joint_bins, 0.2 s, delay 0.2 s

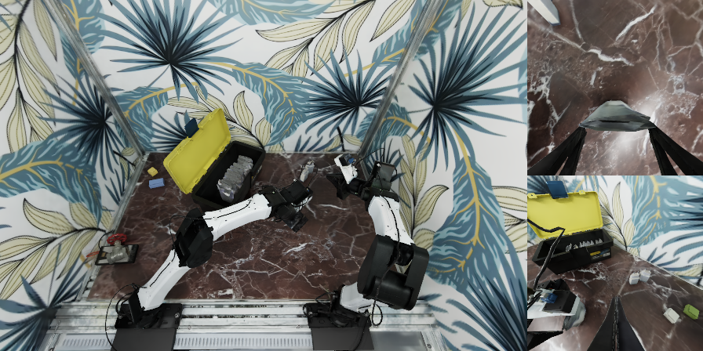R joints -20 85 61 -16 -54 -35, 401 -301 235, 69 62 -38, 67 -74 0, 0. L joints -58 138 125 -50 -4 -7, 318 -178 90, 28 -34 -90, -77 -64 0, 82. Camera -118 -58 894, 62 -1 -78, -1 -100 0

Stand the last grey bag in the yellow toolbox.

128 128 128 128 128 128 0 128 134 137 125 128 128 226
